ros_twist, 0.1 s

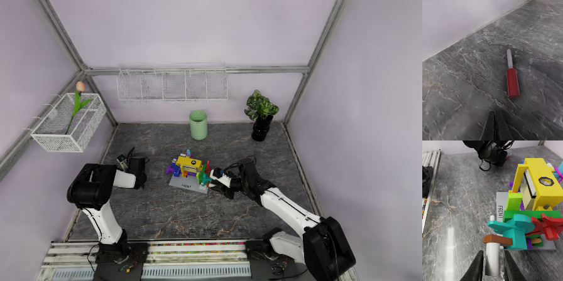R 227 -75 144, 22 84 -50, 97 -25 1, 26. L 383 390 13, 52 66 -54, 74 -67 -9, 0. Camera -117 -55 878, 63 -1 -77, -2 -100 0

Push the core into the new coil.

right_twist: {linear: {x: 0.000, y: 0.000, z: 0.000}, angular: {x: 0.00, y: 0.00, z: 0.00}}
right_gripper: {position: 0.025}
left_twist: {linear: {x: 0.000, y: 0.000, z: 0.000}, angular: {x: 0.02, y: 0.01, z: -0.01}}
left_gripper: {position: 0.000}
